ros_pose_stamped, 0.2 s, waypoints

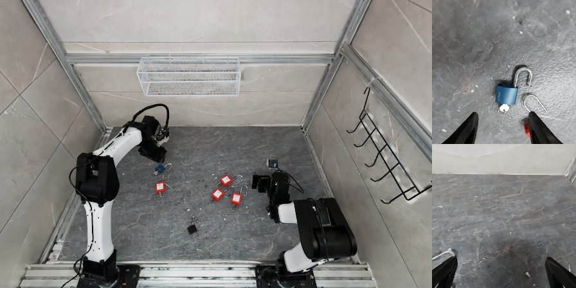R 380 -287 86, 90 2 -43, 2 -100 -1, 95. L 467 213 85, 18 -5 -98, -45 -89 -3, 58. Camera -120 -65 880, 65 0 -76, 0 -100 0
right_pose: {position: {x: 0.3800, y: -0.2870, z: 0.0860}, orientation: {x: -0.845, y: -0.006, z: -0.534, w: 0.009}}
right_gripper: {position: 0.0952}
left_pose: {position: {x: 0.4673, y: 0.2128, z: 0.0852}, orientation: {x: 0.968, y: -0.234, z: 0.092, w: 0.005}}
left_gripper: {position: 0.0581}

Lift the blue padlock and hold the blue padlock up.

left_pose: {position: {x: 0.4550, y: 0.2073, z: 0.0794}, orientation: {x: 0.964, y: -0.264, z: 0.024, w: 0.003}}
left_gripper: {position: 0.0578}
